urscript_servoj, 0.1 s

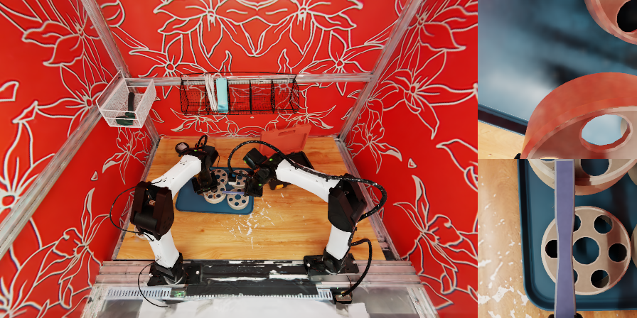R joints 43 104 85 -52 -16 -35, 275 5 124, 5 42 -91, 99 -16 -2, 12. L joints -23 103 82 -70 -1 -40, 304 180 97, 0 0 -100, 30 -96 0, 41. Camera -143 45 865, 64 -2 -77, -5 -100 -2
servoj([0.7425, 1.8167, 1.4898, -0.9125, -0.2721, -0.6185]) # right
rq_move(221) # right
servoj([-0.3993, 1.8024, 1.4362, -1.2152, -0.0110, -0.6920]) # left
rq_move(140) # left

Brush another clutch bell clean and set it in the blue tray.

servoj([0.7465, 1.8176, 1.4813, -0.9111, -0.2516, -0.6100]) # right
rq_move(255) # right
servoj([-0.3993, 1.8024, 1.4371, -1.2152, -0.0110, -0.6920]) # left
rq_move(198) # left
